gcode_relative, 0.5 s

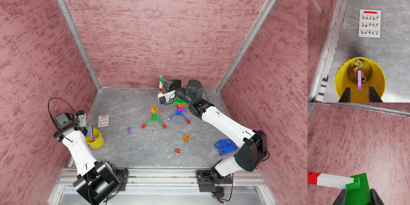R 407 2 396, 71 70 -4, -8 13 99, 33. L 206 449 180, 48 13 -87, 25 -97 0, 25. Camera -120 75 863, 63 -2 -78, 0 -100 3

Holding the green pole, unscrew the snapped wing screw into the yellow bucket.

T1 G91 G1 X0.0 Y0.0 Z0.0 A0.0 B0.0 C0.0 S20.0
T2 G91 G1 X0.0 Y0.0 Z0.0 A0.0 B0.0 C0.0 S26.2
